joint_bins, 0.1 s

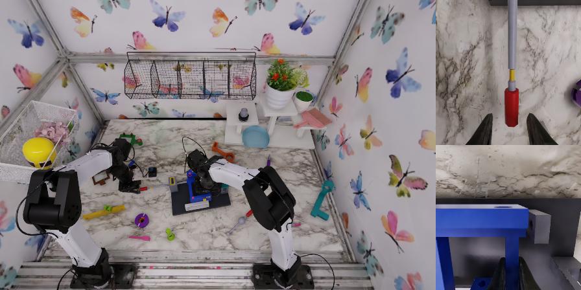R joints 43 115 81 -43 8 30, 323 -38 52, 25 6 -97, 20 -98 -1, 12. L joints -3 103 68 -53 11 75, 315 254 63, 3 -20 -98, -98 -19 1, 41. Camera -125 -75 881, 63 -1 -77, 0 -100 1

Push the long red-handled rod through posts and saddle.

128 128 128 128 128 128 0 128 126 130 127 130 127 109
